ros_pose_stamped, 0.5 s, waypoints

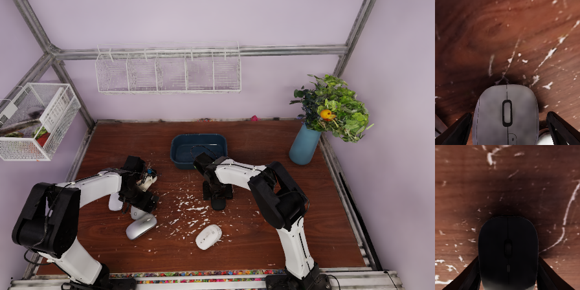R 321 -61 17, 15 -2 -99, 1 -100 2, 58. L 294 227 23, 14 -7 -99, -42 -91 1, 88. Camera -127 -50 886, 63 -1 -77, -2 -100 0
right_pose: {position: {x: 0.3213, y: -0.0605, z: 0.0166}, orientation: {x: 0.997, y: 0.006, z: 0.073, w: 0.009}}
right_gripper: {position: 0.0575}
left_pose: {position: {x: 0.2940, y: 0.2272, z: 0.0229}, orientation: {x: 0.974, y: -0.213, z: 0.076, w: 0.020}}
left_gripper: {position: 0.0882}

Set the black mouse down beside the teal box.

right_pose: {position: {x: 0.3236, y: -0.0611, z: 0.0195}, orientation: {x: 0.997, y: 0.002, z: 0.077, w: 0.005}}
right_gripper: {position: 0.0164}
left_pose: {position: {x: 0.2936, y: 0.2273, z: 0.0227}, orientation: {x: 0.974, y: -0.213, z: 0.076, w: 0.020}}
left_gripper: {position: 0.0884}
